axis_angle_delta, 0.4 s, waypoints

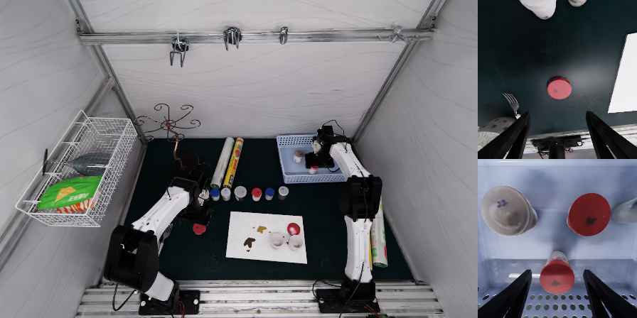R 541 -300 56, 27 0 -96, 2 -100 0, 74. L 264 232 83, 1 2 -100, -26 -97 -2, 81. Camera -83 62 905, 62 0 -78, -1 -100 -1

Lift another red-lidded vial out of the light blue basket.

right position: 0.0 0.0 0.0; gripper: 7.4
left position: -0.3 -0.1 0.3; rotation: -0.69 0.38 -0.62 1.2; gripper: 8.1
